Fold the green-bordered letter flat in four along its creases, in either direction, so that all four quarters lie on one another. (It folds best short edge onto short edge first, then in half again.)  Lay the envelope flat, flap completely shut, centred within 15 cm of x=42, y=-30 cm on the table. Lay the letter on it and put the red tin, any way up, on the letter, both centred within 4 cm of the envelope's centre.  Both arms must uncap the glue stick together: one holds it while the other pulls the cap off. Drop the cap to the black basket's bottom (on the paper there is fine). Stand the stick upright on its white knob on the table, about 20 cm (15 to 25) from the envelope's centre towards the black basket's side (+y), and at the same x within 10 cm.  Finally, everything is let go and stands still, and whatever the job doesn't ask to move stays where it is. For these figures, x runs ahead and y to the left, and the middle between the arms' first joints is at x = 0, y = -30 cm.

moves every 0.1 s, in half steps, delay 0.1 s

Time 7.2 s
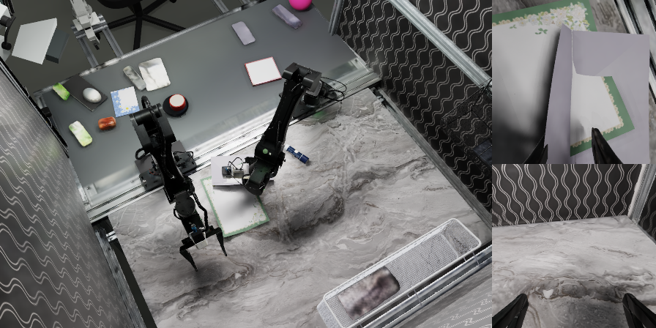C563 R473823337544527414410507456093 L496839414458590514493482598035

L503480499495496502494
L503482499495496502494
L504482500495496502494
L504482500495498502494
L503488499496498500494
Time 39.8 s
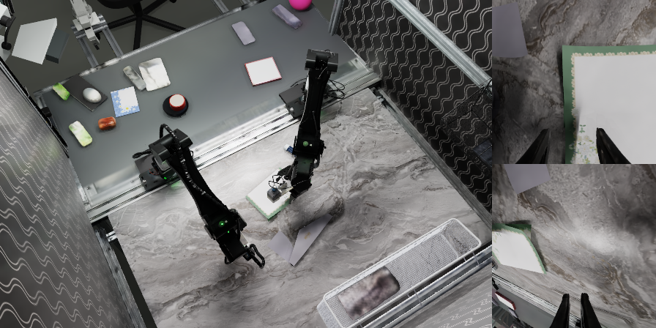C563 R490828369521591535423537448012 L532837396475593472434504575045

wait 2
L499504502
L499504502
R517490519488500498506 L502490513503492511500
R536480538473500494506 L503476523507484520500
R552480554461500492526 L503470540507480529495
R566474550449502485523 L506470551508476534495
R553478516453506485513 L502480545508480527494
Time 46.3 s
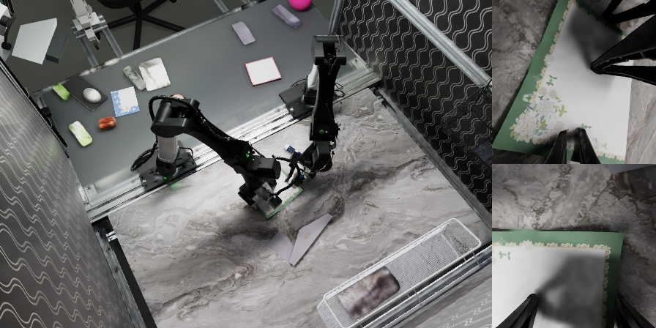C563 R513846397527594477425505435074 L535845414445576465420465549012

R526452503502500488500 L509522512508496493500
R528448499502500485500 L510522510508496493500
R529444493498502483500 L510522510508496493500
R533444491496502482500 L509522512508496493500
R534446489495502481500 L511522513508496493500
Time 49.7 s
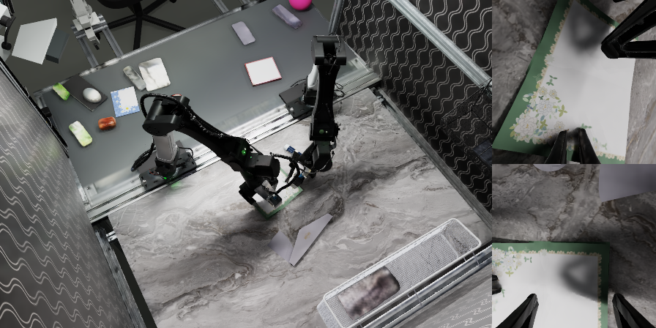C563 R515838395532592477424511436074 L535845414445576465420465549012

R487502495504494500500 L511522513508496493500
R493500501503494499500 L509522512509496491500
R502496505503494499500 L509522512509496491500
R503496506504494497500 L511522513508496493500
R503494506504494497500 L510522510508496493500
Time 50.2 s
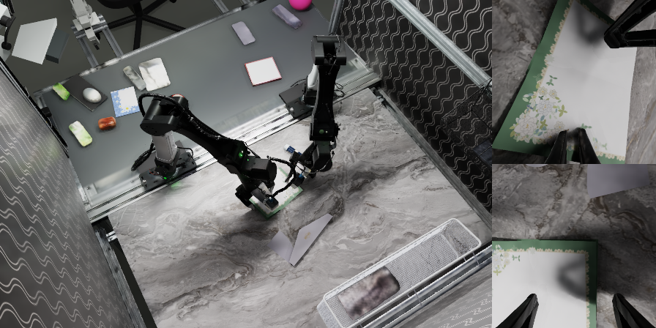C563 R512838393531592478424511436074 L535845414445576465420465549012

R503494506504494497500 L510522510508496493500
R503496504 L511522513509496491500
L509522512509496491500
L509522512508496493500
L510522510508496493500
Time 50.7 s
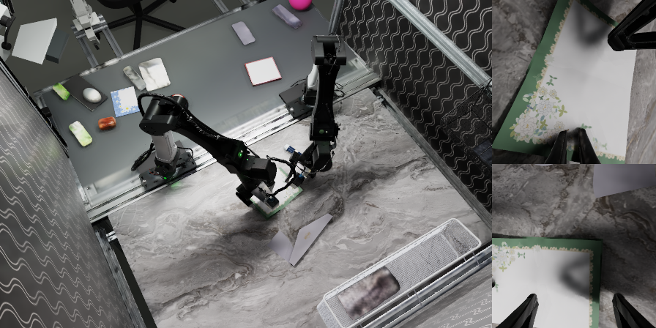C563 R513838394533592480425512435074 L535845414445576465420465549012

L510522510508496493500
L511522513509496491500
L509522512509496491500
L509522512508496493500
R497502498497500501500 L509524512508496493500
R496504495 L511526513508496493500
R496516495 L510526515509496491500
R496528495 L510526515509496491500
R499536497 L510526515511496492500
R502540497 L510526515509496491500
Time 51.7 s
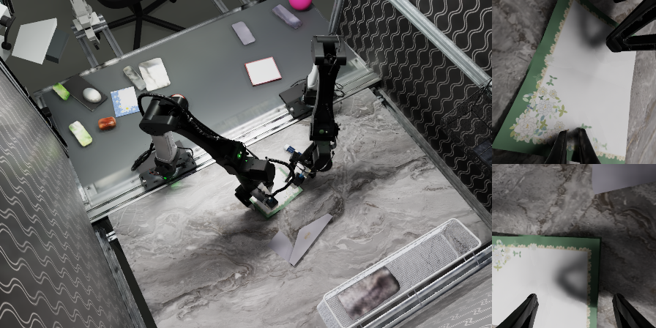C563 R512840394533592480426512434074 L535845414445576464420465549012

R502540497 L510526515509496491500
R501538498 L510526515509496491500
R496536500 L510526515511496492500
R493534501 L510526515511496492500
R500534512 L510526515511496492500
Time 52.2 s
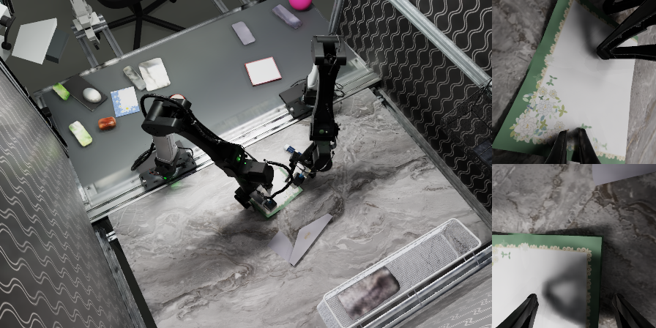C563 R511844394534592480426513434074 L535845414445576464420465549012

R511532522 L511524513509496491500
R519526524 L511524513509496491500
R518526529501502507500 L511524513509496491500
R519522524503504506500 L511524513508496493500
R520518522506504506500 L511524513509496491500
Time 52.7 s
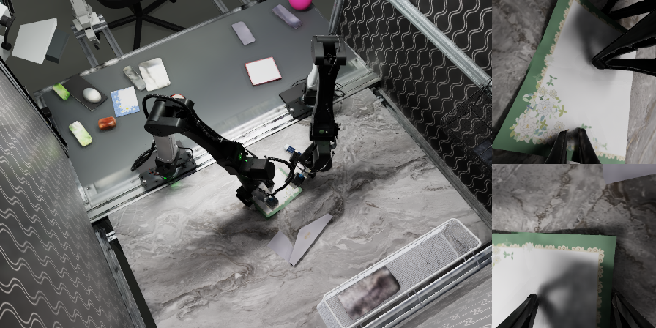C563 R514845396535591476427511433074 L535845414445576464420465549012

R514514517508504507500 L511524513509496491500
R518508517509502505500 L511526513509496491500
R519504515507500504500 L511524513509496491500
R521498512506500501500 L511524513509496491500
R521492512 L511524513509496491500
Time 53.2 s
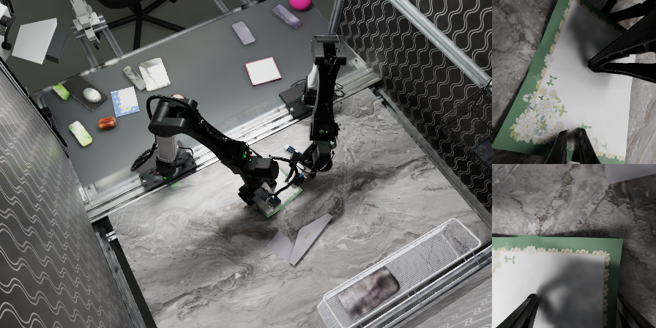C563 R514846396532592476425509435074 L535845414445576464420465549012

R519490511 L511524513509496491500
R519484511 L511524513509496491500
R517478510 L511524513509496491500
R517480510 L511524513509496491500
R517476510 L511524513509496491500
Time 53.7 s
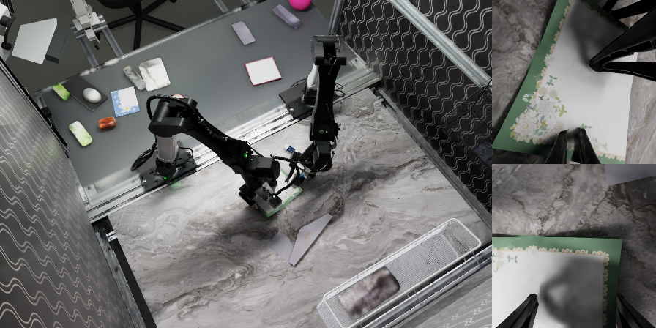C563 R514844396530592476425508435074 L535845414445576464420465549012

R517472510505500496500 L511524513509496491500
R517470510505500496500 L511524513509496491500
R516468509503500495500 L511524513509496491500
R513470505503500495500 L511524513509496491500
R513474505 L511524513509496491500
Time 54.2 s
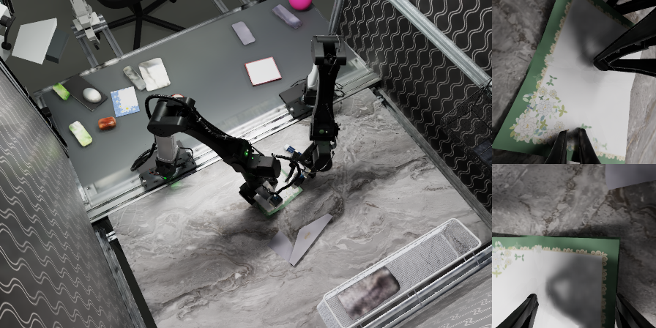C563 R515842397530593477425508434074 L535845414445576464420465549012

R512480507 L511524513509496491500
R512486507 L511524513509496491500
R511488504 L511524513509496491500
R511488504 L511524513509496491500
R511488504 L511524513509496491500
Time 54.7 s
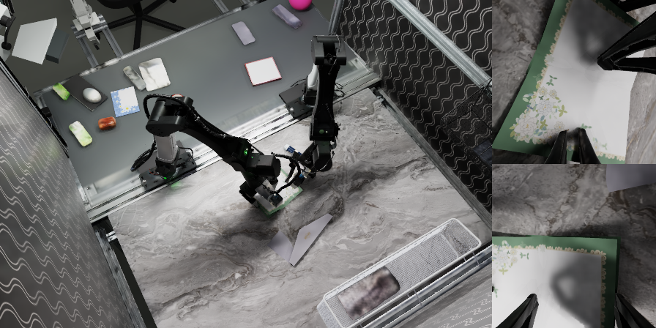C563 R515841397531593478425509434074 L535845414445576464420465549012

R511488504 L511524513509496491500
R510490503 L511524513509496491500
R508494502 L511524513509496491500
R507496504 L511524513509496491500
R505498503 L511524513509496491500
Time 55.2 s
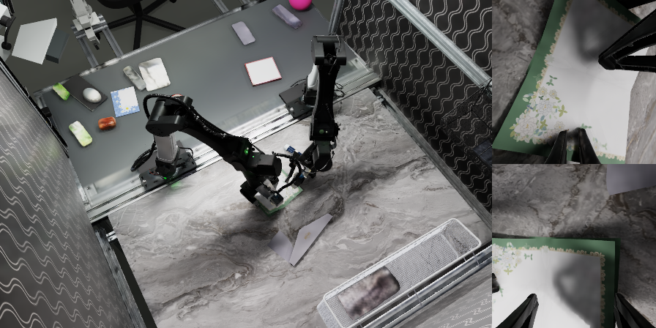C563 R516839397531593478425510435074 L535845414445575464420465549012

R505498503 L511524513509496491500
R505498503 L511524513509496491500
R505498503 L511524513509496491500
R505498503 L511524513509496491500
R503498502 L511524513509496491500
R503500502 L511524513509496491500
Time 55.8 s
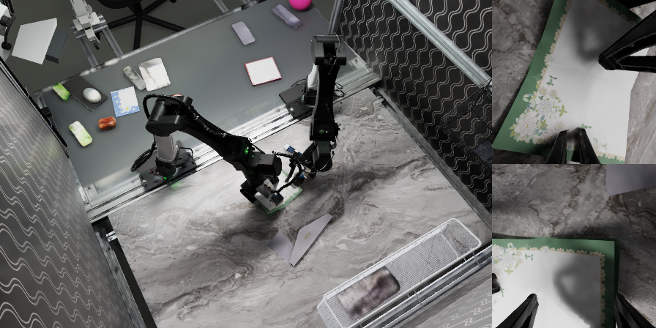C563 R516839397531592478425509435074 L535845414445575464420465549012

R503500502 L511524513509496491500
R503500502 L509524512509496491500
R503500502 L511524513509496491500
R503500502 L511524513509496491500
R503500502 L511524513509496491500
L511524513509496491500
R499496497 L511524513509496491500
R495492493 L511524513509496491500
R490490490 L511524513509496491500
R485492485 L511524513509496491500
R478498481 L511524513509496491500
R468508475498502508500 L511524513509496491500
R462512470497504510500 L511524513509496491500
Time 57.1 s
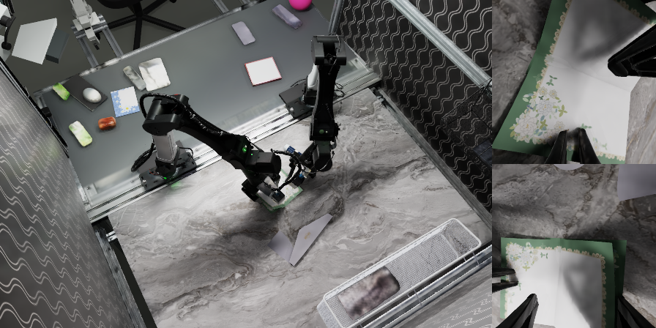C563 R518836398537591481427516434074 L535845414445575464420465549012

R459516468497504510500 L511524513509496491500
R457518474496504511500 L511524513509496491500
R458522481495502513500 L511524513509496491500
R460524485495502513500 L511524513509496491500
R460524485495502513500 L511524513509496491500
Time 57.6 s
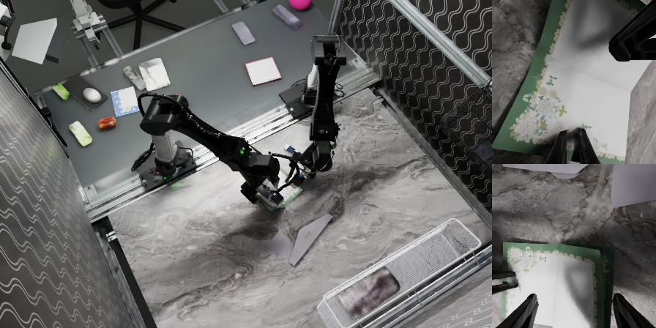C563 R517835396539590482427518434074 L535845414445575464420465549012

R461524483494504515500 L511524513509496491500
R461524483496504516500 L511524513509496491500
R465520485495504513500 L511524513509496491500
R470516488496504511500 L511524513509496491500
R478512495497502510500 L511524513509496491500
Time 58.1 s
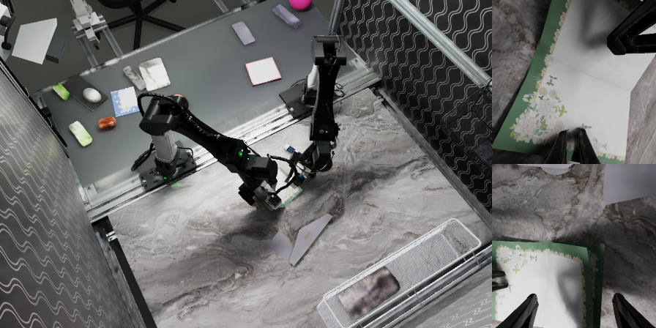C563 R515837395536591481426515434074 L535845414445575464420465549012

R489504496499502506500 L511524513509496491500
R497500498 L511524513509496491500
L511524513509496491500
L511524513509496491500
R504498500 L511524513509496491500
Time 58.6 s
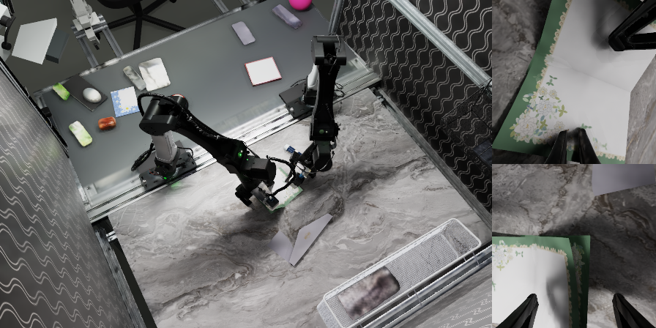C563 R512838394532592480425511435074 L535845414445575464420465549012

R505496498 L511524513509496491500
R505496498 L511524513509496491500
R505496498 L511524513509496491500
R505496498 L511524513509496491500
R505496498 L511524513509496491500
R504498500 L511524513509496491500
R504498500 L511524513509496491500
L511524513509496491500
L511524513509496491500
L511524513509496491500
L509524512509496491500
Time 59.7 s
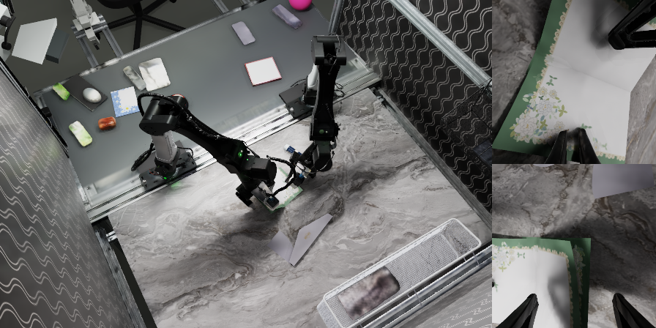C563 R512838394533592479425512435074 L535845414445575464420465549012

L511524513509496491500
R502510501501500498500 L511524513509496491500
R501516503503498495500 L511524513509496491500
R501530503506500494500 L511526513509496491500
R498546503508498493500 L511524513509496491500
R500548509508498493500 L511524513509496491500
R506546515507498495500 L511526513509496491500
R517530523506498494500 L511524513509496491500
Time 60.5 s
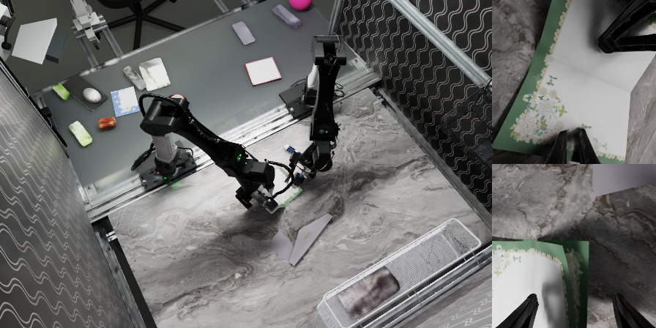C563 R513841394536592481425516435074 L535845414445575464420465549012

R526522528505498496500 L511524513509496491500
R522510531506498497500 L511526513509496491500
R519500527506498497500 L511524513509496491500
R516482516508500491495 L511524513509496491500
R512472511511500488495 L511526513509496491500
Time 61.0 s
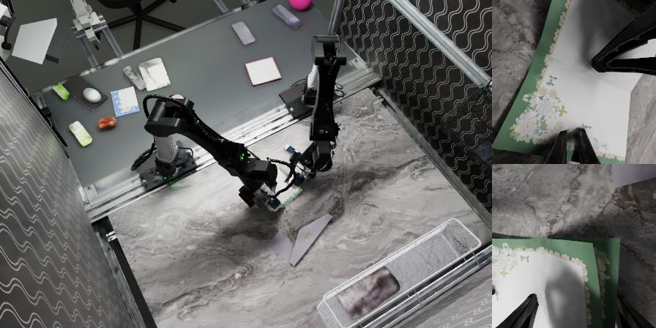C563 R516843397538591484426519436073 L535845414445575464420465549012

R508464514510500490494 L511524513509496491500
R510452515508498491494 L511524513509496491500
R516448516507500492494 L511526513509496491500
R517452519505500496494 L511524513509496491500
R518462526504500497494 L511524513509496491500
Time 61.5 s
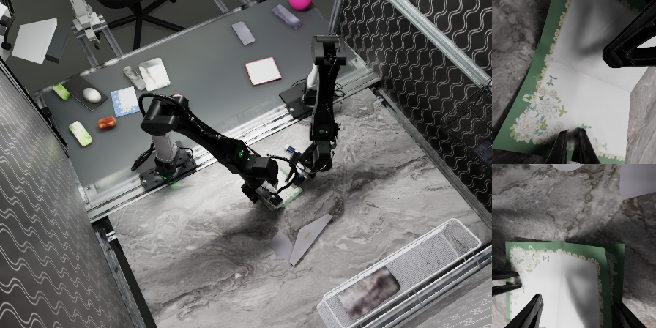C563 R519836398542590486427525437063 L535845414445575464420465549012

R518468533503498499494 L511524513509496491500
R509480528502498501494 L511524513509496491500
R505488516502500501494 L511524513509496491500
R490498501502500501494 L511524513509496491500
R483504493500500500494 L511524513509496491500
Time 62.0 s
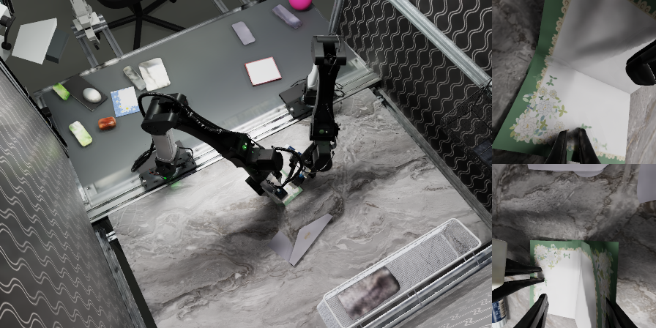C563 R522832402543589488427527437052 L535845414445575464420465549012

R483502493500500500494 L506512506509496491500
R484504496500500500494 L500500500509496491500
R486504501500498500494 L502472501509496491500
R486506504499496502494 L502442501508496493500
R486506504500496500494 L503444499505496496500
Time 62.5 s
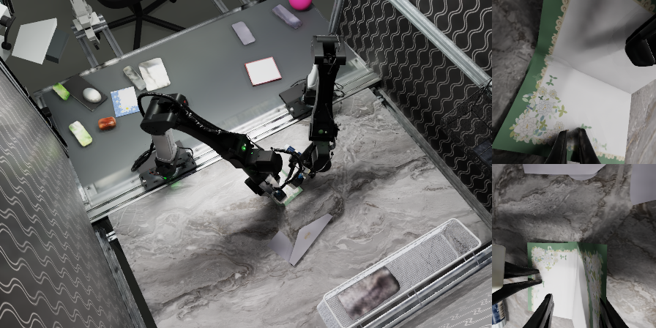C563 R521831400543589488426527438042 L535845414447578467419465548012

R488506505500496500494 L501432519502490497500
R488506505500496500494 L499422531497484496500
R494504503500496500494 L499422531495484497500
R499500502500498500494 L501432544498480499500
R500500500500498500494 L503448548501478498500
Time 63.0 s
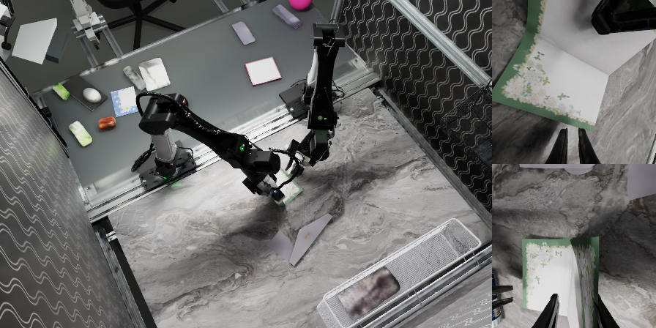C563 R520832400542590488427526437031 L535838423451582470416465541012

R502500501500500500494 L501454551504478497500
R502500501500500500494 L501458528498484499500
R500500500501500498494 L502460517497484501500
R502500501501500498494 L503466515497486501500
R502500501500500500494 L499466518496486500500
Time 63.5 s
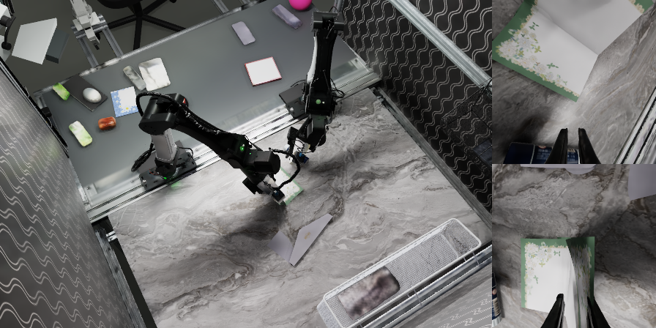C563 R520832400542590488427526437021 L536834433456585471412465531012

R503498499500500500494 L498462512493488501500
R501498498500500500494 L499464506491490500500
R503498499500500500494 L501466503493490501500
R503498499500500500495 L499468502493492501500
R503498499500500500495 L498468503492492502500
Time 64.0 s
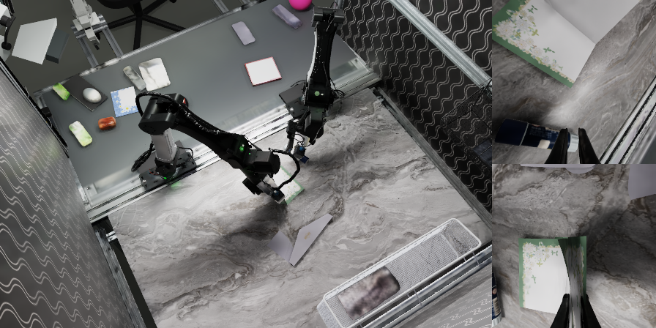C563 R520832401542590488427526437010 L536832438459587472410465526012

R502498501500500500495 L496468503490492501500
R501498498 L497468496490494501500
R495504497 L497470489487494502500
R495504497 L497472485487496502500
R495504497 L498470483487496502500
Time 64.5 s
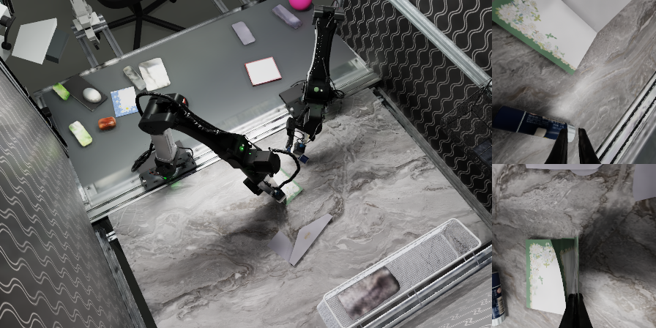C563 R520832401544589489428528436001 L536832441460587472409466523012

R495504497 L496470482487498502500
R495504497 L496470482486498504500
R495504497 L495472481486498504500
R496504500 L496476482489498503500
R496504500 L497482485492498502500
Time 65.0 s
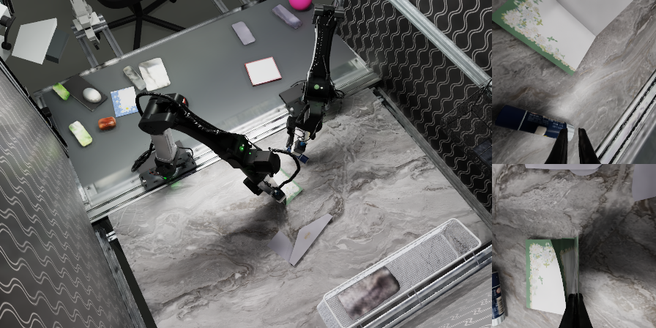C563 R520832401544589489428528436001 L536830441460586470409466523012

R497504498 L497486485493500501500
R497504501 L498488487
R498504499 L499490490
R497504501 L498496495
R497504501
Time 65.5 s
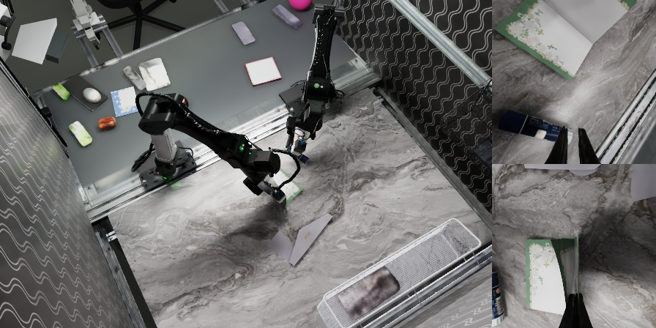C563 R520832401543589489428527436001 L535828439460585467409466523012

hold
hold
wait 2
R506476490495500504500
R513448477493500508500
R519436474492500509500
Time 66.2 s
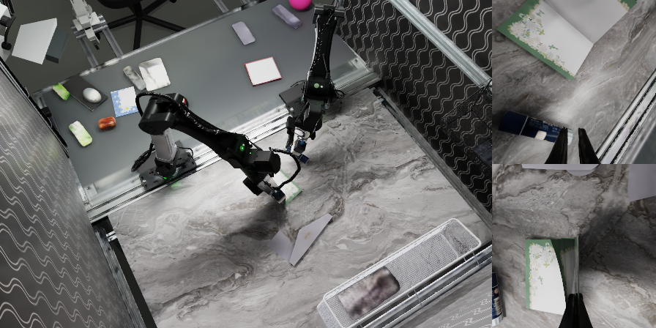C563 R520831400541590488427525437001 L535828439460585467409466524012

R535438458487498511500
R537456445483496518500
R536474444484496521500
R534478439480496523500
R536476435479496525500
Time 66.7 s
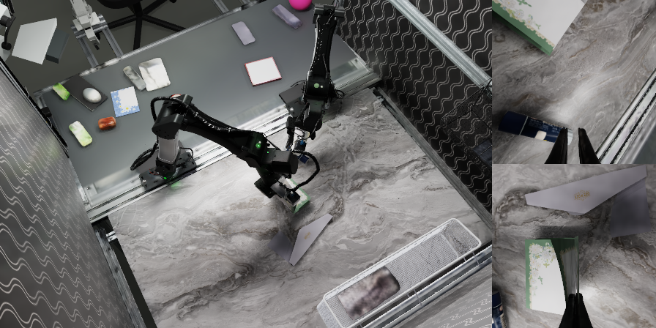C563 R528821390532592479424511436001 L535828439460585467409466524012

R540474437478494522500
R540476433478496522500
R535480433476496526500
R533484436479496525500
R534492432476496526500
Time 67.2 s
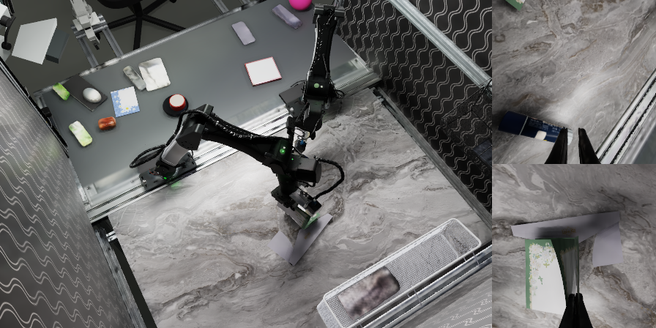C563 R538817377518592466425490435001 L535828439460585467409466524012

R530500430476496530500
R523502442479496525500
R508528465477498528500
R489550487474498534500
R493558496473498533500
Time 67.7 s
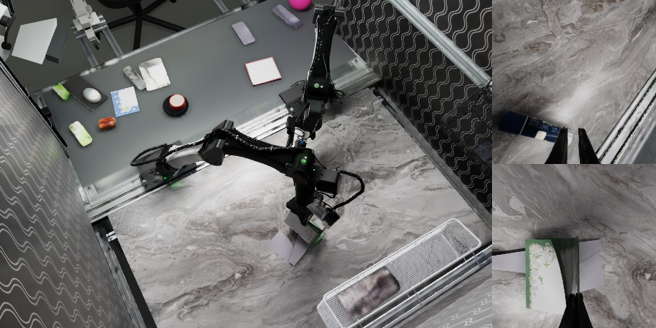C563 R543820366503588453429469437001 L535828439460585467409466524012

R505562503472498530500
R510546506477498521500
R512530502479500513500
R508512498485502503500
R507506495489504499500
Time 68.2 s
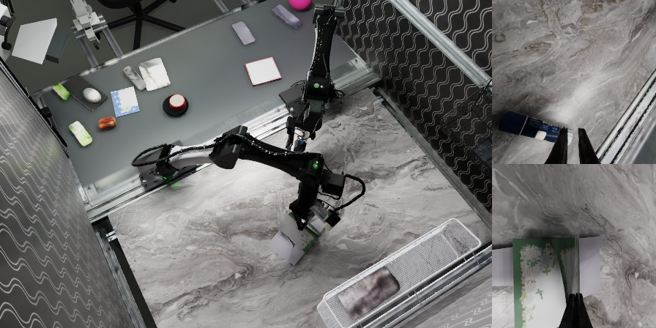C563 R543831366488580442439448440001 L535828439460585467409466524012

R514512503503504486522 L505492498508486498500
R521522512515504474522 L511486497516474495500
R528524520527502465530 L518486496522462494505
R539506529533502454517 L528496499528456491505
R553478525534504443510 L535512508534454489512
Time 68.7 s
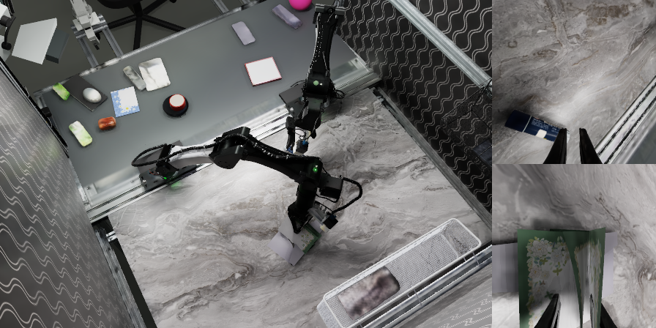C563 R542839368488583446439451438034 L536824436464586464407467513015

R558468523534504439500 L540516511535452490510
R555476524533504441500 L540518511535452490514
R553488525536502444500 L540518511534452489510
R551496524535502446500 L538520510534452489514
R552492522535502446500 L540522511534450489510
